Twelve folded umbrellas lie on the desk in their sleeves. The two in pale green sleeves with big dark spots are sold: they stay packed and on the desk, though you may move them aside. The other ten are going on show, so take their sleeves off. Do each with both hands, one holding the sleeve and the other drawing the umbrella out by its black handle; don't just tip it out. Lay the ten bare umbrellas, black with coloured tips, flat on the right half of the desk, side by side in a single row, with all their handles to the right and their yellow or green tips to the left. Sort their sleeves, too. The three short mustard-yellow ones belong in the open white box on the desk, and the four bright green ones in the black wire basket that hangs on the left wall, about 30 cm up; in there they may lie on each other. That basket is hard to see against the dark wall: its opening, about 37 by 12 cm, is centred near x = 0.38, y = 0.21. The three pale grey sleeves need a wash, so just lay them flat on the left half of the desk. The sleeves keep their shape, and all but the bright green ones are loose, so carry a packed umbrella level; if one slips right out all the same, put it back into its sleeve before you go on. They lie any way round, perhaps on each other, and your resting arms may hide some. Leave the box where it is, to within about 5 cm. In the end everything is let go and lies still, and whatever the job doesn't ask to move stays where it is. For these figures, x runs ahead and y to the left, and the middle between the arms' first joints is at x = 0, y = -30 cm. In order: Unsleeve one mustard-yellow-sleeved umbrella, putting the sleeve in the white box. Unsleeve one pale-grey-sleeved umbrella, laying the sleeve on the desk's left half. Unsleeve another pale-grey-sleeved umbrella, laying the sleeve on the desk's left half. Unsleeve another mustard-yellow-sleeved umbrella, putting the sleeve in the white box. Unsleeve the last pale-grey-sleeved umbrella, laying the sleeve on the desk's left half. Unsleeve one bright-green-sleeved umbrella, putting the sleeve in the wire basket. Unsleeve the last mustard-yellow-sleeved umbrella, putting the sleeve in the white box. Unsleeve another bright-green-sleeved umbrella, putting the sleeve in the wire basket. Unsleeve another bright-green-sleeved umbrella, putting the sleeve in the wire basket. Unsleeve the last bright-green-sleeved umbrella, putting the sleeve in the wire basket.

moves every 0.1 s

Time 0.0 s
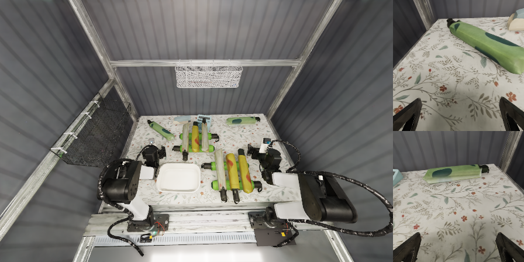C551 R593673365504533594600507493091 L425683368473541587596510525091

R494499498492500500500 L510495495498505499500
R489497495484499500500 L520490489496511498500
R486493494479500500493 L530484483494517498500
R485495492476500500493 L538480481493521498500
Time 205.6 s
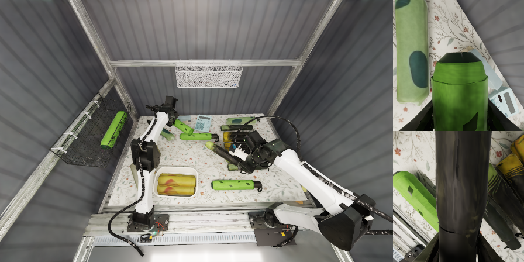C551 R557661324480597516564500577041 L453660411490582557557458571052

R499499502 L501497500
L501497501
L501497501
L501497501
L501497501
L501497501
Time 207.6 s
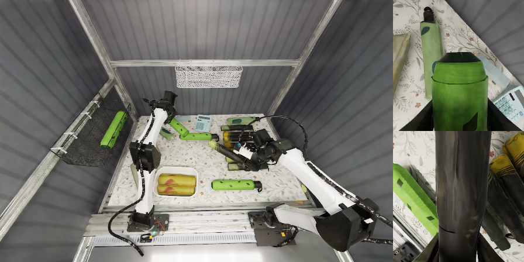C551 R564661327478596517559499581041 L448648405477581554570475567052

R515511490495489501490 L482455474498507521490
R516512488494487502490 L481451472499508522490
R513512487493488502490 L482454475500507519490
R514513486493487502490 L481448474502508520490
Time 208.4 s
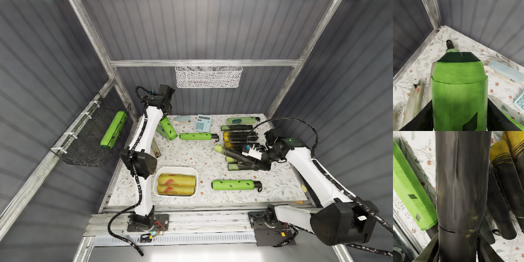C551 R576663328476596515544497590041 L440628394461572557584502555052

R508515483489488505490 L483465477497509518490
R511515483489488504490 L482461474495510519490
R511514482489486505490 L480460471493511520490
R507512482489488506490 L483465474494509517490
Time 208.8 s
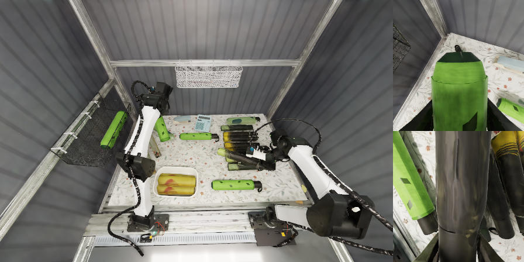C551 R582666328476596511536499593041 L438621390457569558588518544052

R509512482489488506490 L479460471494510518490
R509510482489486506490 L476455467494510519490
R505508482489488506490 L478460472496508516490
R507508483489488507490 L476457469496508518490
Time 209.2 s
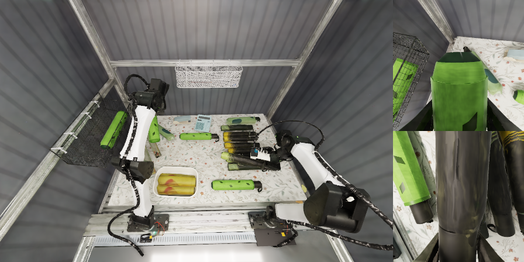C551 R588669328476597507527500596041 L434612384454567558589532533052

R508508482489487507490 L476457467494509520490
R505507481488490507490 L479464472495508517490
R504508480488490507490 L473463473496508517490
R504507478488489507490 L466464472496509518490
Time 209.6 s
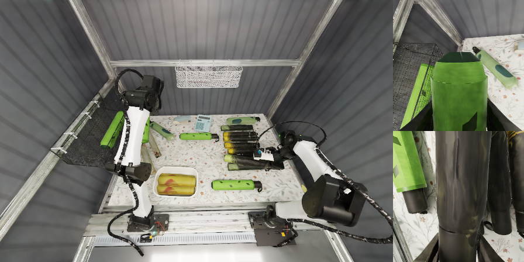C551 R593670329475597504519500598041 L429604378450563560586546523052

R504507477487490507490 L466467475496508517490
R504508477486491507490 L461471483498508514490
R502509476486491506490 L460475494501508511490
R502509475485491506490 L456482499501509509490
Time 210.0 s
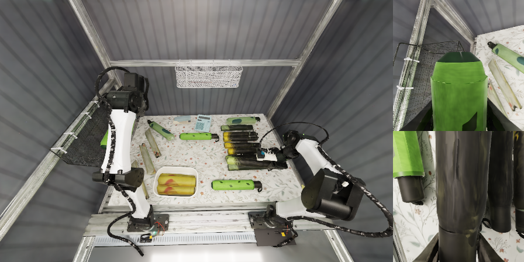C551 R598672330474597502511501599041 L415599372446560559581557515052

R499508474485493506490 L470485502502508506490
R498509474485494506490 L473483504503509505490
R498510474485494506490 L472481506505510504490
R499512474485494506490 L464481505505510504490
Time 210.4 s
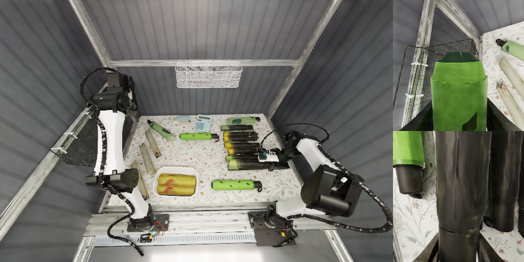C551 R601674330475597500506502600041 L404598373448560561580560510052

R499515474485494506490 L457481504505509504490
R498517475486495506490 L458482505504510504490
R496516475486496506490 L467483507504511504490
R493519474486497506490 L469492511503509502490
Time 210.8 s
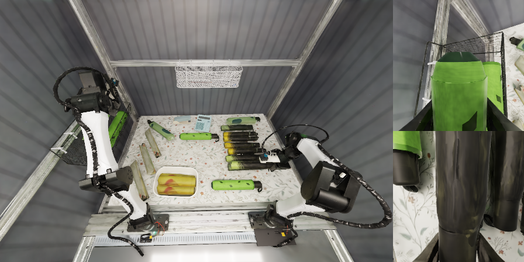C551 R604677331476597499503501600041 L389595372449558563579561508052

R491522472485497507490 L469506512500508500490
R490521471484498507490 L476509512500506499490
R490522471484498507490 L479519510498503497490
R489523471485499507490 L484523508498501495490
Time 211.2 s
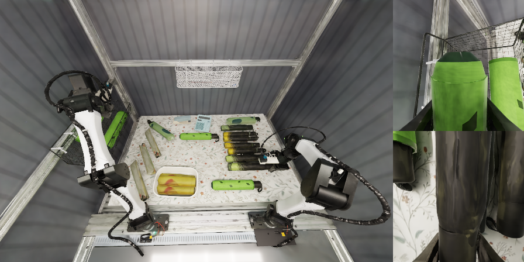C551 R604681331476597499501502600041 L380600373452562561581559504052

R488519470485499507490 L490517507499501496490
R488519470485499507490 L487524506498499495490
R488519471485499507490 L487527506497498494490
R488518471485499507490 L489523505498498495490
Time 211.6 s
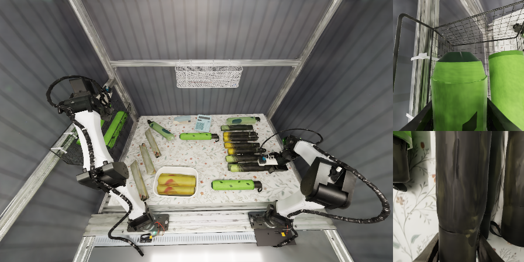C551 R604685330476597498499502600041 L377607373454568557584555502052

R488519471485500507490 L488522505499497495490
R489518473486501506490 L490521504499497495490
R489518473486501506490 L490519505499497495490
R490517474486501506490 L491515505500498496490
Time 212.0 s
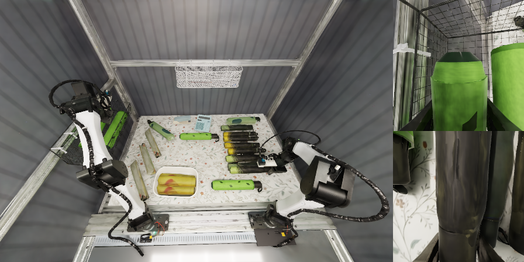C551 R603687329475597496498503600041 L374613373456572553586551502052

R490516476487501506490 L492514505500498496490
R491516477487501505490 L494511503500499496490
R491516477487502505490 L493514503500498496490
R491516477487502505490 L492516503499498495490
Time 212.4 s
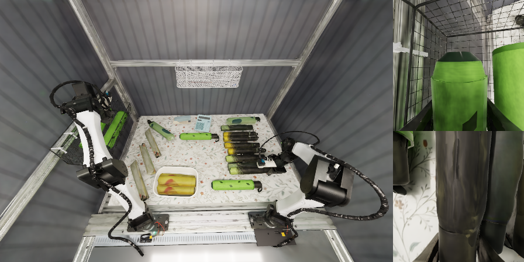C551 R603689329474597495498504600041 L374614374456573553586551502052

R491516478488502505490 L491519503499498494490
R491515478488502505490 L490521503498498494490
R491513478488502505490 L492520502498498494490
R490511476487502505490 L493518501498498495490
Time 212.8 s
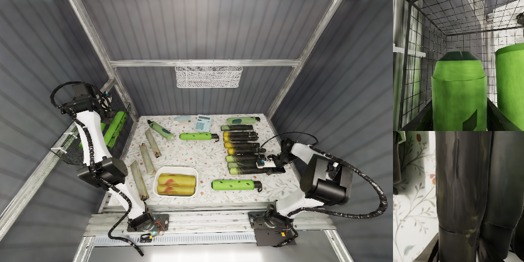C551 R604691330475597497498503600041 L373616374456573552586550502053

R489510475486502506490 L494516500499498495490
R489509474486502506490 L495514500499498495490
R489509473486502506490 L495514500499498495490
R489508473486502506490 L495514500499498495490
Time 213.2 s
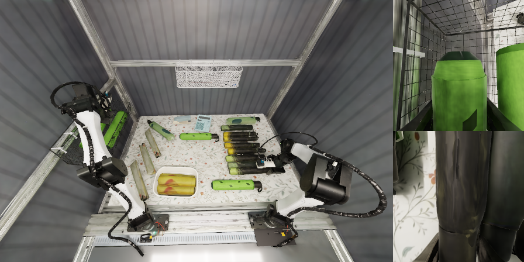C551 R604692329475597496498504600041 L372616374456574552587550502052

R489506474487502506490 L495514500499498495490
R490503478489501505490 L496514500499498496490
R492499481491501504490 L498513500498499496490
R492499482491500504490 L499512499498499497490
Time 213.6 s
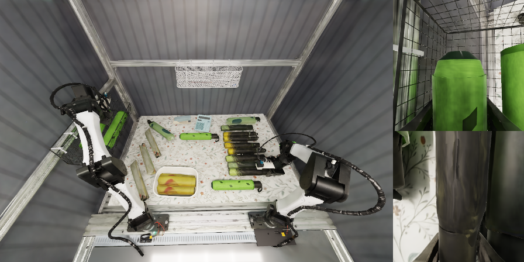C551 R603693327472596491500509600041 L371618375457574551588548504053

R493499485493499503490 L501508499499499497490
R495499489495499502490 L502505499
R497499493497499502490 L502501500
R498499496 L503499500
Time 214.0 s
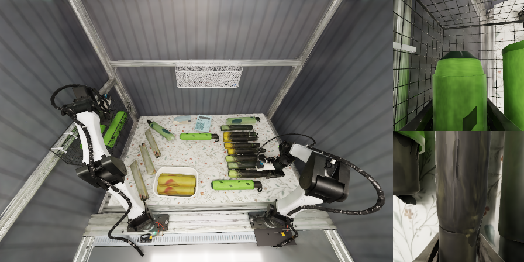C551 R601693323470594486500514599041 L370620374458576550588547504052

L503499500
L503499500
L503499501
L503499501
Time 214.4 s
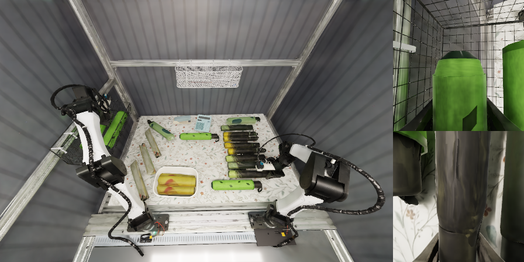C551 R601693323470594486500515599041 L370620374458576550588547504052

L503499501
L502499501
L502499501
L502498501
L502498501
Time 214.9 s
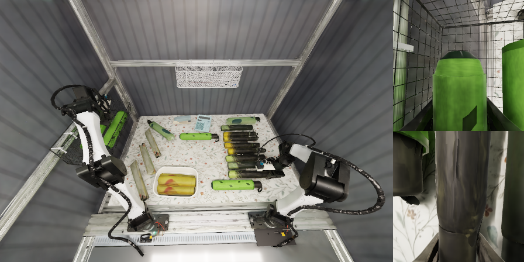C551 R601693323470594485499515599041 L371621374458576550589546504052

L502497501
L501497501
L501497501
R500500502500500499514 L501497501500501500514
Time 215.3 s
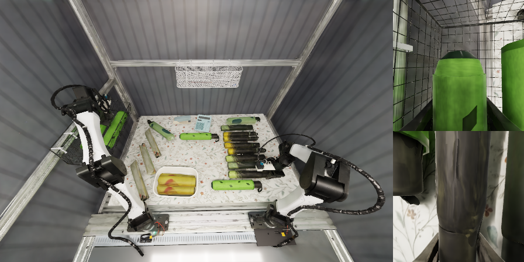C551 R601693323470594485499515599041 L371621374459576550589546504052

R500500502500500499510 L501497501500501501511
R500500502500501500509 L500497501500501501510
R503501503 L497500500499501503500
R505502504501500497500 L497500499498501503500
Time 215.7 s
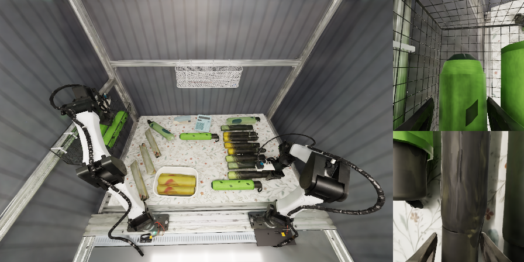C551 R600692322467593485499516599050 L371620374460576551590544505060

R505502504501500497500 L497500500498501503500
R505493505501500497500 L502492498501503505500
R505484506501500497500 L506485496504504507500
R502465507501503497500 L515467492510507509500
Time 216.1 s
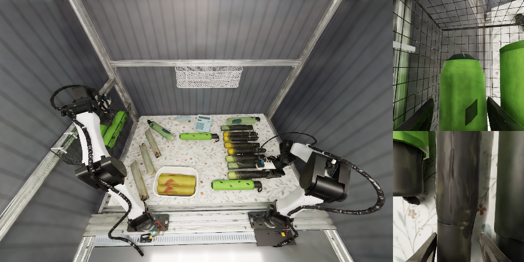C551 R601690325468594487500514599050 L372620374459574552589546505061

R499451505500507497500 L524449489516510511500
R495454501499513497500 L535445488516511509500
R489464497498516497500 L539444491517511507500
R486477493497518499500 L537450495516509505500
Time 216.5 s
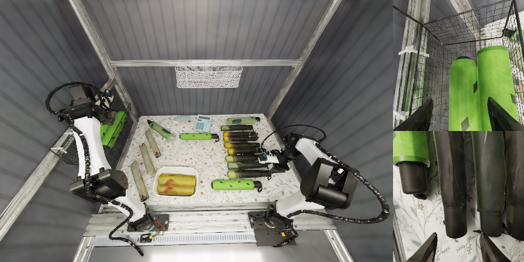C551 R601678327471595492511512599050 L383608370461565565586551501062

R486484495497519499500 L539471497511508503500
R487486499499520499500 L540486498507507501500
R487487500499520498500 L543494498504506500500
R490491500500516499500 L529491498505502500500
